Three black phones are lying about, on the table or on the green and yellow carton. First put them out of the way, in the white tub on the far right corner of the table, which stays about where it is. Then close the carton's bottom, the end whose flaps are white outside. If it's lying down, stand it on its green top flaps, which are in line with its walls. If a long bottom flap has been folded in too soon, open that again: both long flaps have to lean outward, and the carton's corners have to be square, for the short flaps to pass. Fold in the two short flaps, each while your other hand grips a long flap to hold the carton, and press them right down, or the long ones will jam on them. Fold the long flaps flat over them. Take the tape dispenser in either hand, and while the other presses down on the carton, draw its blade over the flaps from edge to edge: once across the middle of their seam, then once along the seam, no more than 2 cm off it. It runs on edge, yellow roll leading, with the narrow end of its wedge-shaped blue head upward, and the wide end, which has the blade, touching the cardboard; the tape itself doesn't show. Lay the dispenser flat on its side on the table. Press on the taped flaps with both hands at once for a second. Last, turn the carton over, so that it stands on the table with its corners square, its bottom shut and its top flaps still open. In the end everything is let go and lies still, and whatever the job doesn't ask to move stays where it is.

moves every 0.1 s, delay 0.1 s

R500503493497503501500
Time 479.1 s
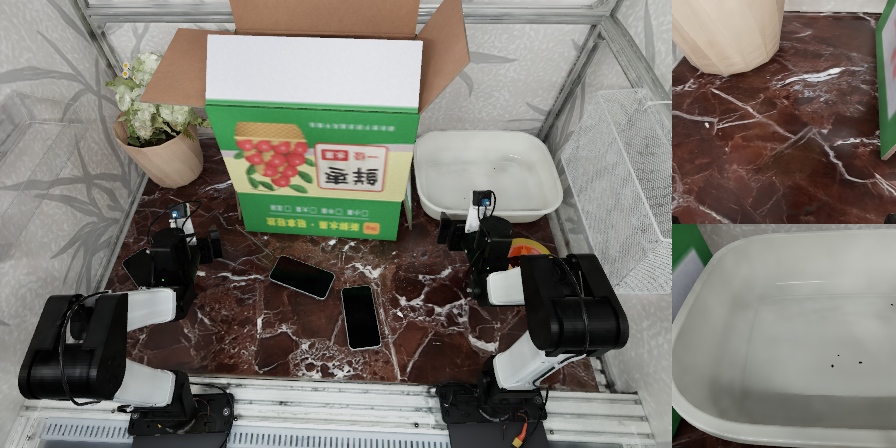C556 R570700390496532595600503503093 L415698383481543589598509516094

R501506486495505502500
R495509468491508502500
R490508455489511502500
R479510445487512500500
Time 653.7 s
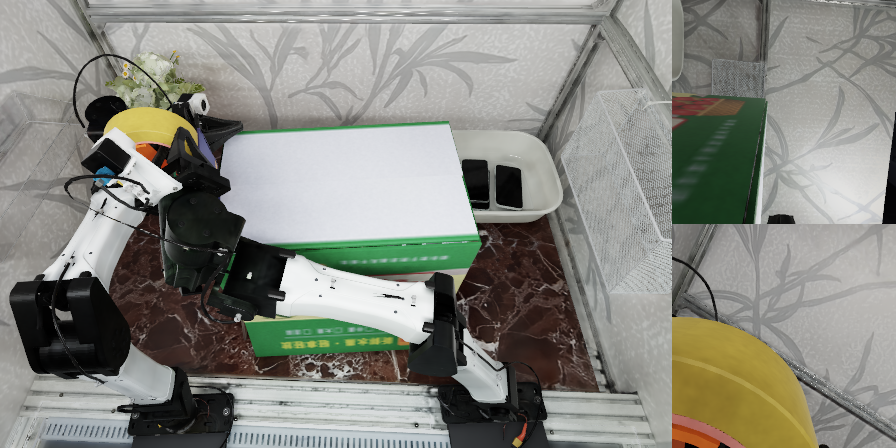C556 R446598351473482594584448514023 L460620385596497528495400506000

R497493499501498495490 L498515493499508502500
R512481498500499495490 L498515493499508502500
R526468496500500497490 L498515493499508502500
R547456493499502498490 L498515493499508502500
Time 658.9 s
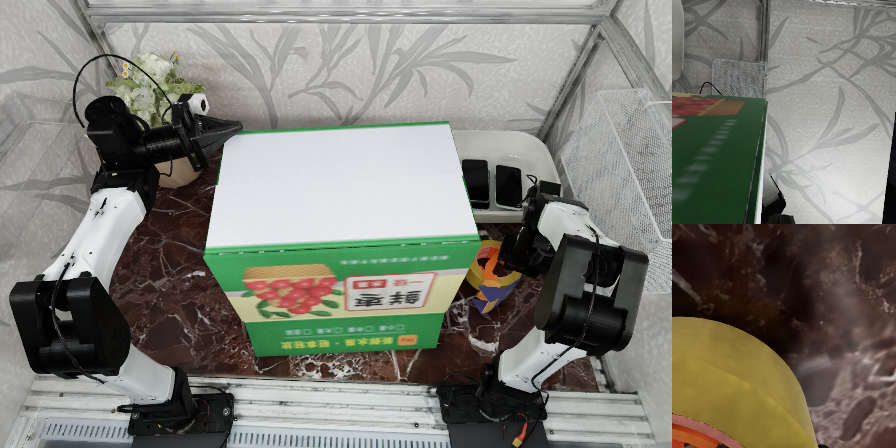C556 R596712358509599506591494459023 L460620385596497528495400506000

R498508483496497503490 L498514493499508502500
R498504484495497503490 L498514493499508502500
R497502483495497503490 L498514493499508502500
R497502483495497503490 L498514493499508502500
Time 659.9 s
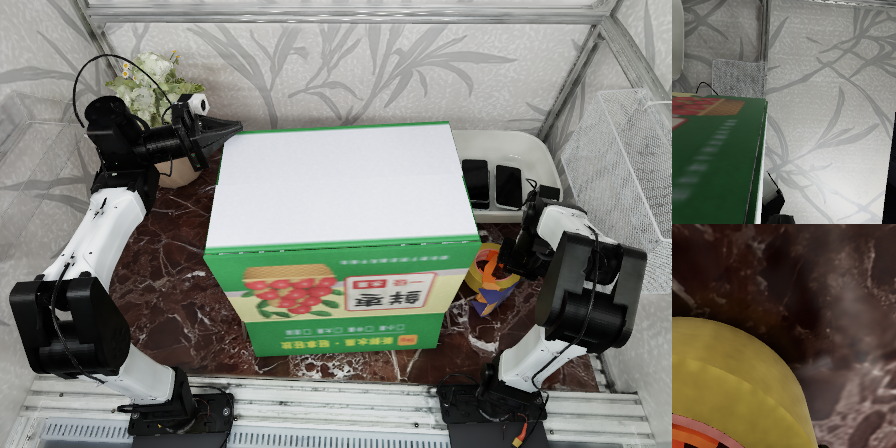C556 R597714358508599507592495461023 L460620385596497528495400506000

R497502487496499501490 L498514493499508502500
R497501490496499501490 L498514493499508502500
R498501493497500501490 L498514493499508502500
R498501495 L498514493499508502500
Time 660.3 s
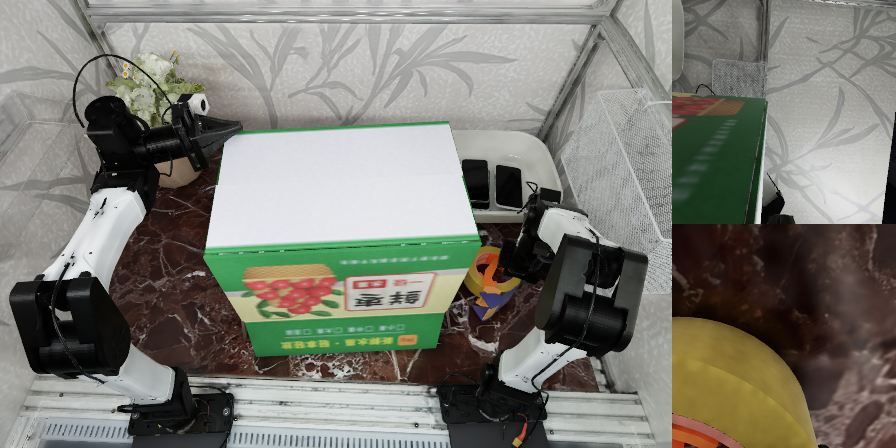C556 R596714356507600505592495462023 L460620385596497528495400506000

R499501496 L498514493499508502500
R499501496 L498514493499508502500
R499501496 L498514493499508502500
R499501496 L498514493499508502500
R499501497 L498514493499508502500
R499501497 L498514493499508502500
R499501497 L498514493499508502500
R499501497499500501519 L498514493499508502500
R499501497499500501519 L498514493499508502500
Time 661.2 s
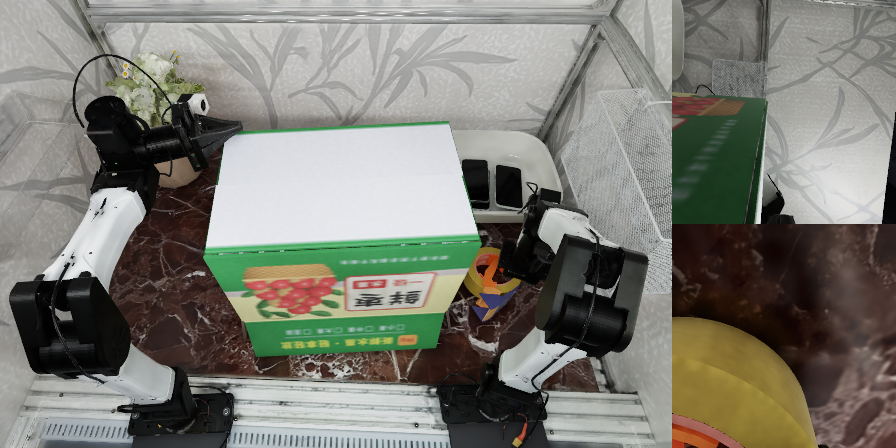C556 R596714355507600505592496462025 L460620385596497528495400506000

R499500497498500500515 L498514493499508502500
R503496506 L498514493499508502500
R503492505501500498500 L498514493499508502500
R502488503 L498514493499508502500
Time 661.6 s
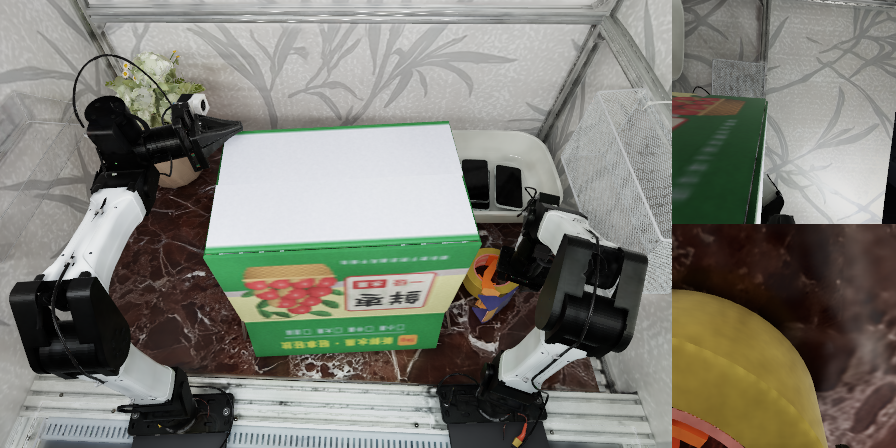C556 R594715352504600501592497462041 L460620385596497528495400506000

R500477500499500499500 L498514493499508502500
R498466499 L498514493499508502500
R496454498497498499500 L498514493499508502500
R495447497496498499500 L498514493499508502500
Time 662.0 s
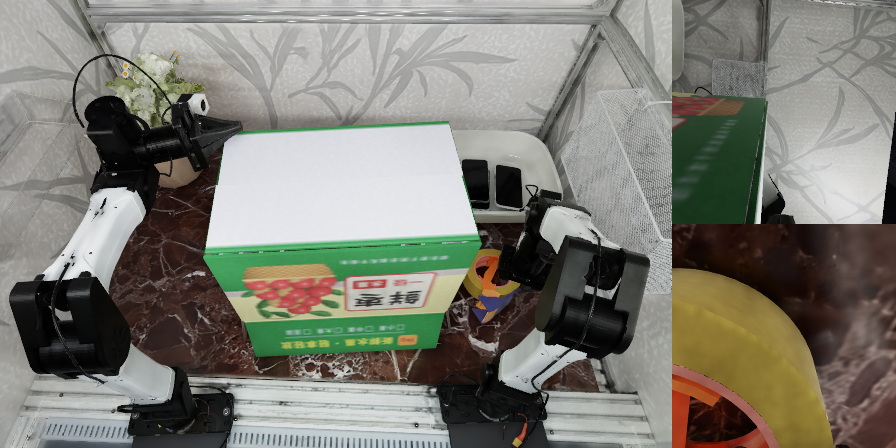C556 R594711350502600497592497462041 L460620385596497528495400506000

R489444499491494499500 L498514493499508502500
R484445499486490498500 L498514493499508502500
R478446506489484495495 L498514494499507502500
R476450512492480493495 L498514494499507502500
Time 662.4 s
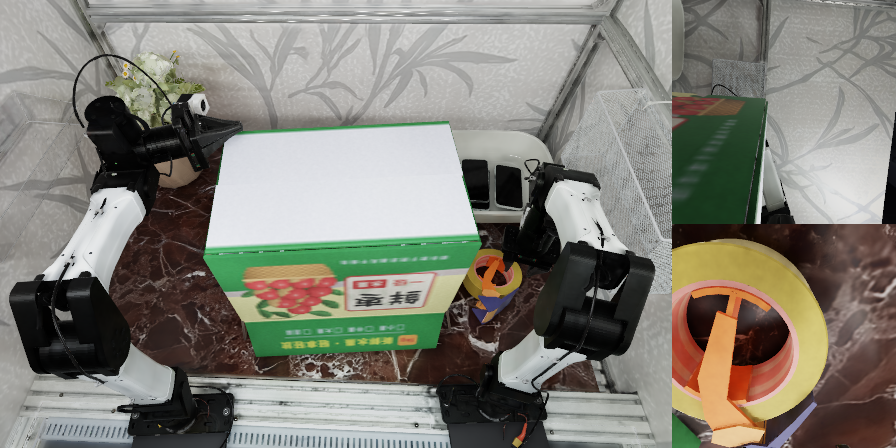C556 R590694352502600491595495469040 L460620385596497528495400506000

R475449517507479492492 L498512495498506501500
R477446523521478491494 L498508496497505501500
R479442518532480496491 L498500498496503501500
R478433515540480501494 L497491500496501501500
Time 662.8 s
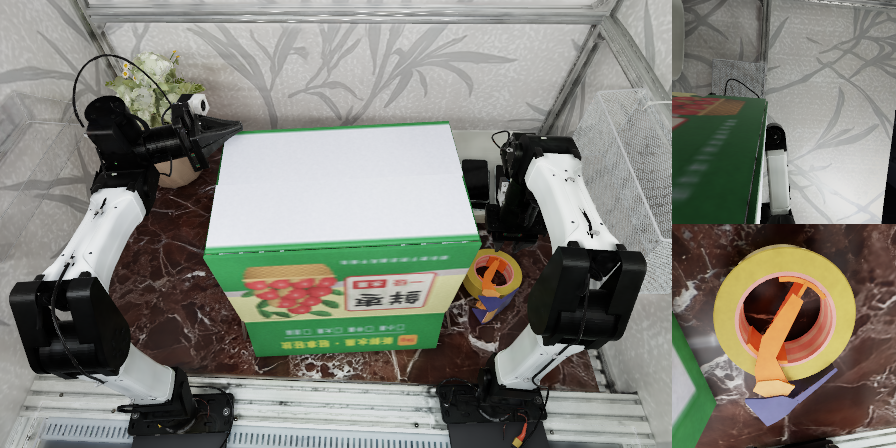C556 R580680356508600496599491490030 L460621386596498528495400507000

R477426510541481510491 L498480500499499503500
R473424507538480516494 L499468500506497507500
R470422506533481521491 L504461495516493515500
R470418505529481524494 L510458489524491523500
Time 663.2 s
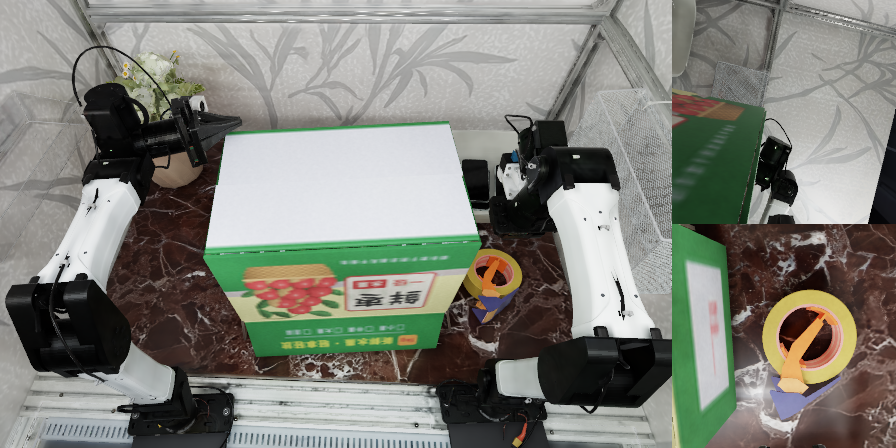C556 R574660354499595531600500506019 L459618388594503533496402519000

R472415506529483522492 L514471481527491531500
R472414507530484519494 L514480475528492537500
R470417508533485513494 L510489469528496542500
R470419509535488508500 L507492466529499545500
